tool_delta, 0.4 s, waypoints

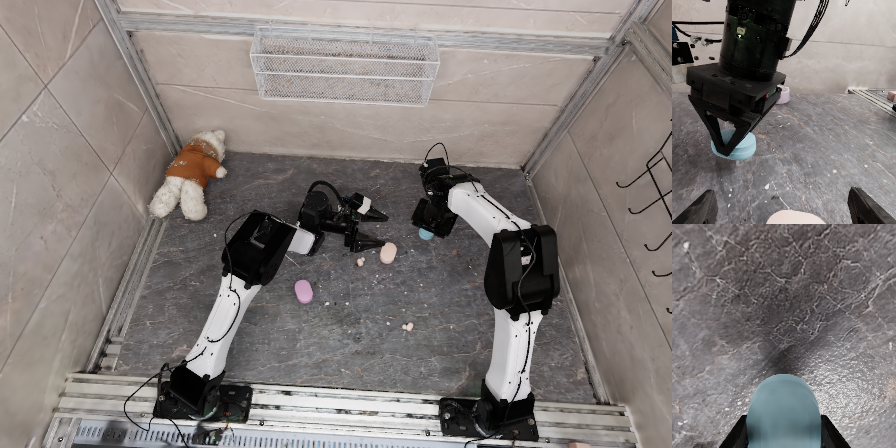R 280 812 528, 9 97 22, 88 2 -47, 41. L 140 775 494, 98 -3 -21, -21 -6 -98, 78. Camera 869, 2 83 55, 100 -3 0

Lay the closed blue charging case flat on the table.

R497504531496500500495 L496500491501500498501
